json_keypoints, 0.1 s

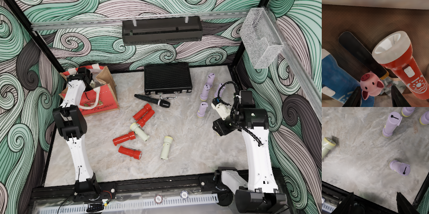R 210 -297 229, 33 15 -93, 42 -91 0, 60. L 502 330 49, 13 -7 -99, 18 -98 9, 42. Camera -111 -27 979, 50 -2 -87, -7 -100 -2
{"right": {"points": [169.9, -315.5, 340.7, 193.1, -260.6, 229.0, 226.9, -333.6, 229.1]}, "left": {"points": [485.8, 338.0, 167.6, 507.3, 299.3, 51.8, 496.1, 359.9, 46.0]}}

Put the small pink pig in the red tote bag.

{"right": {"points": [169.7, -315.5, 340.7, 193.1, -260.6, 229.1, 226.9, -333.5, 229.3]}, "left": {"points": [485.1, 339.0, 185.9, 506.6, 300.4, 70.1, 495.4, 361.1, 64.4]}}
